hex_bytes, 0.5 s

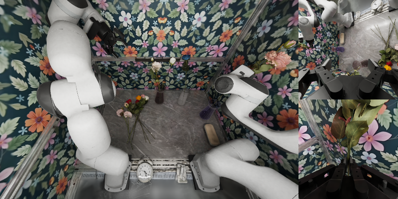R 546 445 487, 73 42 53, 54 12 -83, 6. L -158 312 582, 64 70 -31, -74 68 0, 85. Camera 916, 0 79 61, 100 0 0

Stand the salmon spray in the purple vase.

57185E9F07DC72B805FFF800800800800800800003
